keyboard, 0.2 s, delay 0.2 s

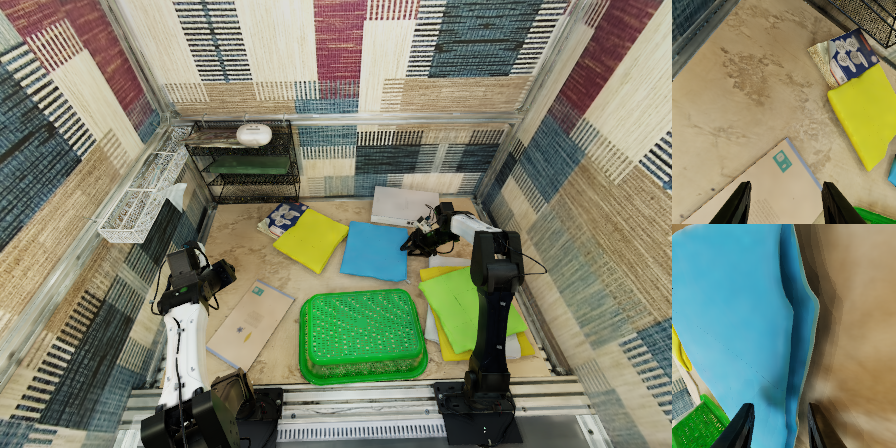R 254 866 581, -65 76 9, 75 66 -11, 38. L -324 705 400, -2 72 69, 85 -36 39, 50. Camera 890, -1 77 63, 100 1 0

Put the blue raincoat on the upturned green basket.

R> f3 s1 x38
